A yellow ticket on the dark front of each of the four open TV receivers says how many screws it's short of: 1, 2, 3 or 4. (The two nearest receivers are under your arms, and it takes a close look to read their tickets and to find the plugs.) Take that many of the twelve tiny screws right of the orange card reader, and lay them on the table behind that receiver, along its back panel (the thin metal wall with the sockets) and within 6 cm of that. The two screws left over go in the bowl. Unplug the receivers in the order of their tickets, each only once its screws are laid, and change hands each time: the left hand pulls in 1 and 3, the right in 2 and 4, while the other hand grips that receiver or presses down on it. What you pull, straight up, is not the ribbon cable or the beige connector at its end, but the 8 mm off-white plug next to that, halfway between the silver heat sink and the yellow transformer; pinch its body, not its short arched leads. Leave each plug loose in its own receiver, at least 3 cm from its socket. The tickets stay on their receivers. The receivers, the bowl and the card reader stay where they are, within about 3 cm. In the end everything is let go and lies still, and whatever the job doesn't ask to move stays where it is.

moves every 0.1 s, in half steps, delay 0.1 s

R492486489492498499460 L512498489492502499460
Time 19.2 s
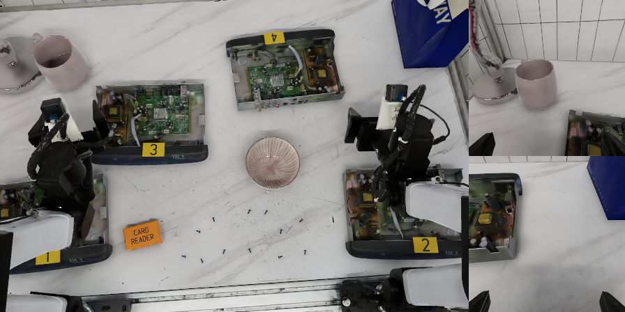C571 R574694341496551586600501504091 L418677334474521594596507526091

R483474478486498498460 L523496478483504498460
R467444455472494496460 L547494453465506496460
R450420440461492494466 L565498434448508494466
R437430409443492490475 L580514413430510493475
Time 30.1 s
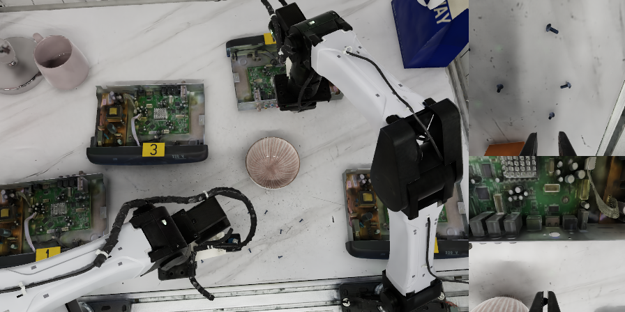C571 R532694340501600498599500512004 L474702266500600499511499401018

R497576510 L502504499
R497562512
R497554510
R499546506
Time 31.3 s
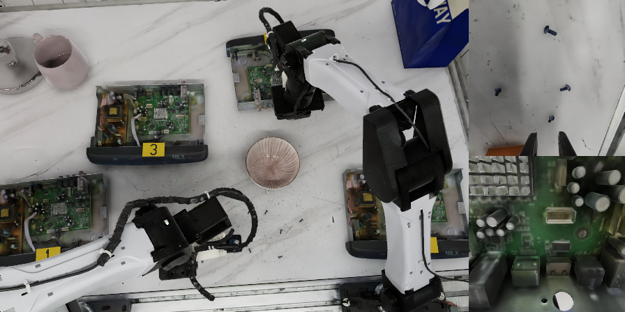C571 R532706341501600498599499513004 L475702266500600499510499401018

R496496501
R496496498
R497496500
R499496498
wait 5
R499498498500500500515 L502506499
R499498498500500500515 L500512497
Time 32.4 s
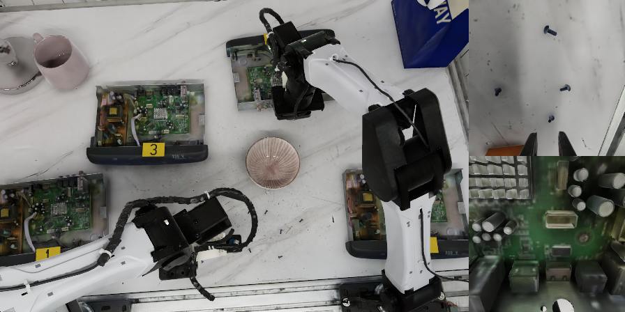C571 R532706342500600498599500514006 L475702266499600499510499401018

R500498500500500500512 L502514496
L503516498
L508514501
L507514502
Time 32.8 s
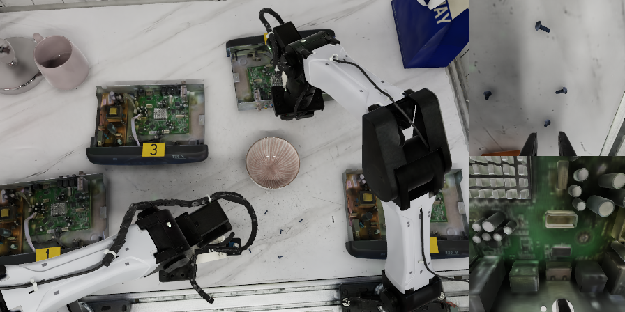C571 R532706342500600498599500514018 L474705265498600498509498400018

L507514502
L507514502
L507516502
L507518502
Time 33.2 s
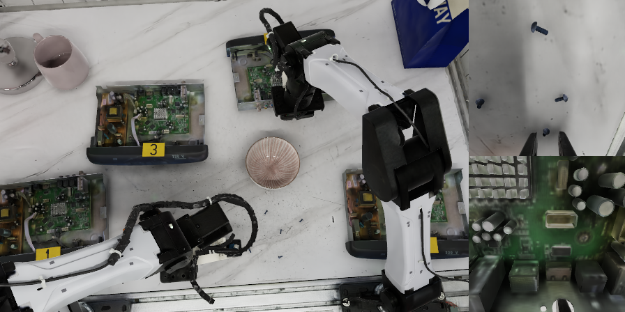C571 R532706342501600498599500514018 L474707265498600498509498400018

L505518504
L506516505
R500500500 L500500500500500500500
L500500500
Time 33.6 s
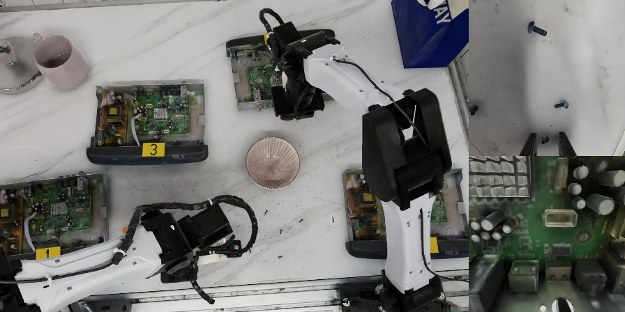C571 R532706342501600498599500514018 L474708265498600498509498400018

L500498500
hold
L503498500502500499482
L501498502502500499482
L501498502502500499494
hold
